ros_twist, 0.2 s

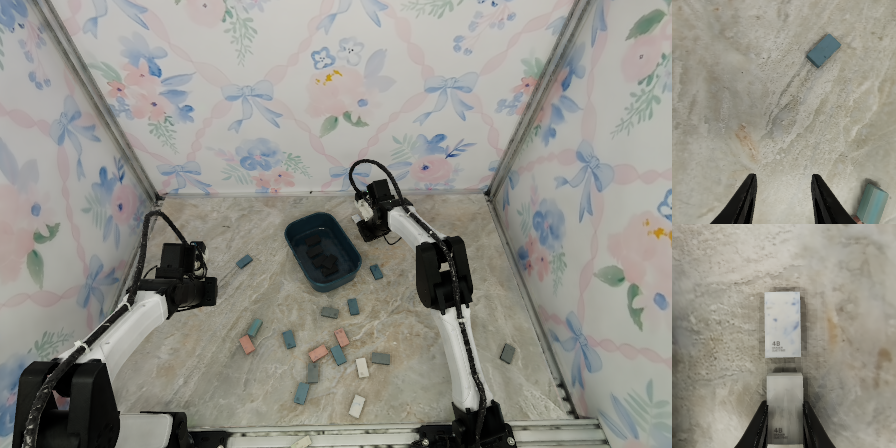R 575 -141 14, 40 19 -90, 44 -90 1, 23. L 332 293 102, 50 0 -87, -1 -100 -1, 37. Camera -113 -22 907, 63 -2 -78, -2 -100 0

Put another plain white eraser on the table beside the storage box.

right_twist: {linear: {x: 0.003, y: 0.000, z: -0.001}, angular: {x: 0.00, y: -0.02, z: -0.01}}
right_gripper: {position: 0.012}
left_twist: {linear: {x: 0.000, y: 0.000, z: 0.000}, angular: {x: 0.00, y: 0.00, z: 0.00}}
left_gripper: {position: 0.037}
